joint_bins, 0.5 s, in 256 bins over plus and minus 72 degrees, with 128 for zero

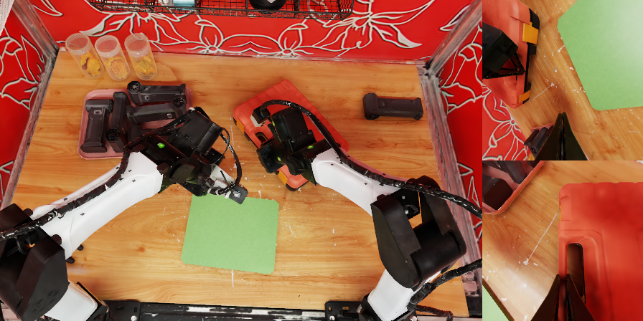R joints 29 106 64 -12 -6 -5, 395 -77 50, 47 36 -81, 58 -81 -3, 11. L joints -38 98 72 -41 5 87, 307 46 100, 26 -32 -91, -76 51 -40, 4. Camera -2 -4 852, 41 -1 -91, 0 -100 2

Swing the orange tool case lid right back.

122 126 135 118 115 131 17 128 128 128 128 128 128 9
